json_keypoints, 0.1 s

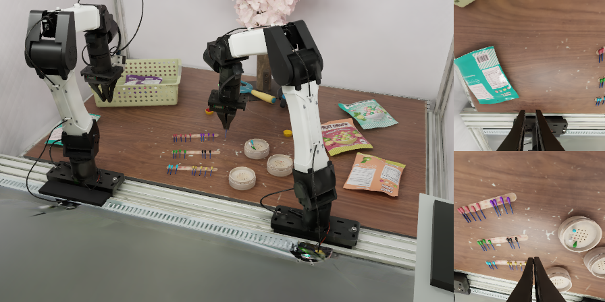R 250 -7 93, 8 9 -99, 14 -99 -8, 5. L 212 343 141, 4 0 -100, -1 -100 0, 15. Camera -916 -390 828, 79 26 -56, 31 -95 0
{"right": {"points": [241.2, -17.1, 211.7, 248.5, 5.6, 93.4, 252.0, -18.7, 91.6]}, "left": {"points": [207.3, 342.7, 261.4, 212.3, 325.3, 141.4, 212.5, 360.4, 141.5]}}

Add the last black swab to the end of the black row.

{"right": {"points": [237.9, 21.4, 180.8, 219.6, 35.3, 62.4, 226.4, 13.0, 61.1]}, "left": {"points": [207.3, 342.8, 261.4, 212.2, 324.7, 141.5, 212.5, 360.9, 141.5]}}
